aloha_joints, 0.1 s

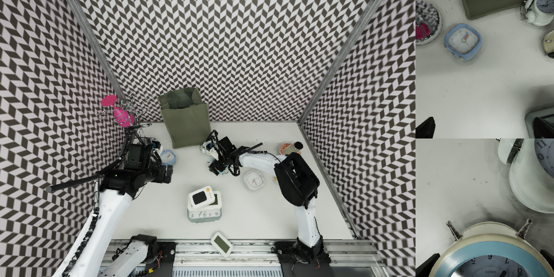R joints 37 123 85 -22 -7 -12, 397 25 26, 31 38 -87, 78 -63 0, 91. L joints -9 59 59 -55 1 0, 264 268 210, 55 -8 -83, -15 -99 0, 93. Camera -42 65 794, 63 1 -78, 0 -100 -1
[-0.151, 1.022, 1.027, -0.963, 0.012, 0.006, 1.00, 0.648, 2.151, 1.482, -0.376, -0.113, -0.216, 0.99]

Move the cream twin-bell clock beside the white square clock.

[-0.151, 1.022, 1.027, -0.963, 0.012, 0.006, 1.00, 0.648, 2.147, 1.486, -0.397, -0.110, -0.219, 0.73]
